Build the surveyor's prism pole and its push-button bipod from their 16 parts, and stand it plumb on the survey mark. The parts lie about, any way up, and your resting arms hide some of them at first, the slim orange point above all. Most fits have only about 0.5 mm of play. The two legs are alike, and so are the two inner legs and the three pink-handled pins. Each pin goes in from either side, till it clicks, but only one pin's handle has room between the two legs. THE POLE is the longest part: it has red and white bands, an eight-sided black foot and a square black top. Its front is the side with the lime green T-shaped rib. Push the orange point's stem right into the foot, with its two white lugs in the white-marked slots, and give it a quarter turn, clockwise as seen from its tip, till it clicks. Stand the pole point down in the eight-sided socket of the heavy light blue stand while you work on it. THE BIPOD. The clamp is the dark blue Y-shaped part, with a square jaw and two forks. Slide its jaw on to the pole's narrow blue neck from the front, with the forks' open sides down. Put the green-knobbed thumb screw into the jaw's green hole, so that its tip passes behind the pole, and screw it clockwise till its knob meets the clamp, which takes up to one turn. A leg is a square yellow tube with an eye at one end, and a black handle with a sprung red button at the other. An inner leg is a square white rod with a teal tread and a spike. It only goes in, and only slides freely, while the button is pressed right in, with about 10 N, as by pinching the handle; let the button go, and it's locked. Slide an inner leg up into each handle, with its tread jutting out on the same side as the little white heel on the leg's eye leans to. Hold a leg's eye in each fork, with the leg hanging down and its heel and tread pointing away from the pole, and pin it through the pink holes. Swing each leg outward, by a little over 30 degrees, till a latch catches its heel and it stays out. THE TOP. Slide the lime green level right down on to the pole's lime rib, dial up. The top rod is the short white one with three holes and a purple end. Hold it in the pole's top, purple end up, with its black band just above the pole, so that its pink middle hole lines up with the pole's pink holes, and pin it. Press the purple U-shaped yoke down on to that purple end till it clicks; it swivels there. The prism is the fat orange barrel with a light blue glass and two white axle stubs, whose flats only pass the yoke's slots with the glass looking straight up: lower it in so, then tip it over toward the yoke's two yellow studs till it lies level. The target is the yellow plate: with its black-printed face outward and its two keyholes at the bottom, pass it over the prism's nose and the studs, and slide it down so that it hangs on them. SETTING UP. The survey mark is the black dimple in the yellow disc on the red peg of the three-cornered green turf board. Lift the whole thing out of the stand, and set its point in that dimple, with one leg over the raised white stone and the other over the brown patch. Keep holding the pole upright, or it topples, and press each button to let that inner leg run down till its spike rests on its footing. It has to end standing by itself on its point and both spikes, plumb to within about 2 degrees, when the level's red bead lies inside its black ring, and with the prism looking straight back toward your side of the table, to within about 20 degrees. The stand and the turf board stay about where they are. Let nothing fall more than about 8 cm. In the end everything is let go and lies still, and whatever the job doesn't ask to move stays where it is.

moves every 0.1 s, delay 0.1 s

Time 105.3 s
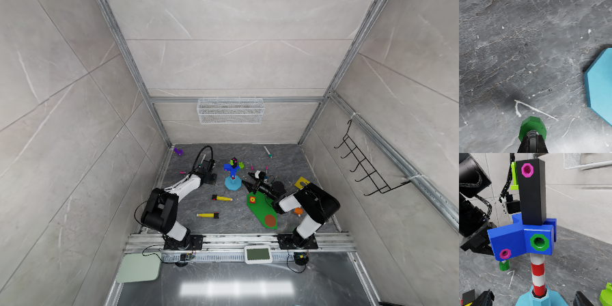C550 R523683357418495557557504582068 L471707368515587548597496477006

R495467497528497491500 L504451486492486480496
R496468498527498491500 L505451485491486478496
R496468498527499491500 L506449484490486478496
R497468499527499492500 L507447484490486477496
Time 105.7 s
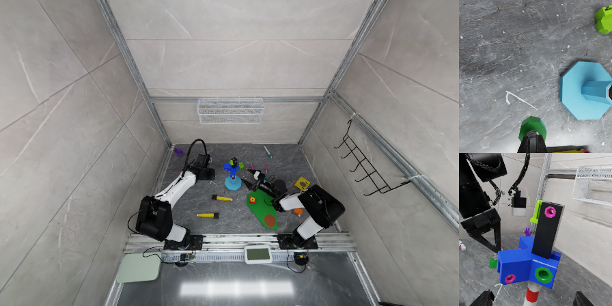C550 R521675356416488552554478582068 L471693366524586545597478490006

R496469499527499492500 L508450483490486477496
R497471499527499492500 L509453482490486476496
R496473498527499491500 L512458483491487476496
R496475497527499490500 L514461484492487475496
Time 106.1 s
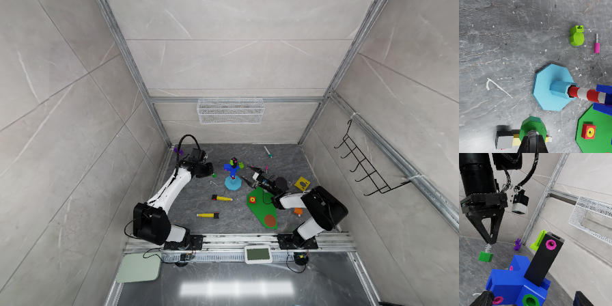C550 R520666356414481546550452572068 L473680363537583542589456508006

R494479497526498489500 L516464486493488474496
R494483497526498489500 L517464487493489473496
R493486497525498489500 L517463489494490473496
R493489497525498488500 L519462490494490473496
